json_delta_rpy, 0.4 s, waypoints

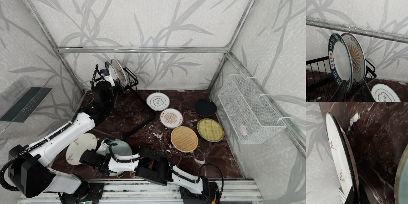R 171 310 35, 40 69 -61, -25 -55 -79, 6. L 463 139 362, 100 1 -9, 3 -99 16, 23. Camera -49 -60 795, 64 0 -77, 0 -100 0

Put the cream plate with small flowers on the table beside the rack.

{"right": {"position": {"x": 10.4, "y": 30.4, "z": 21.3}, "rotation": {"roll": 6.9, "pitch": -1.5, "yaw": -3.6}, "grip": 0.00}, "left": {"position": {"x": -8.5, "y": 5.0, "z": -23.6}, "rotation": {"roll": 2.9, "pitch": 4.3, "yaw": 2.1}, "grip": 0.25}}
